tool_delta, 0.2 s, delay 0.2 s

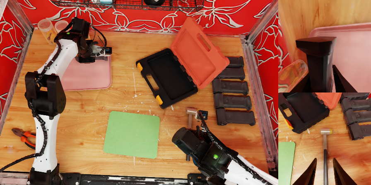R 220 769 185, 12 77 63, 99 -1 -17, 40. L -216 823 565, 9 93 35, 3 35 -94, 44. Camera 852, 1 91 41, 100 -2 0

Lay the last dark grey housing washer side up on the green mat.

R500500500500500500499 L501499498500500500499
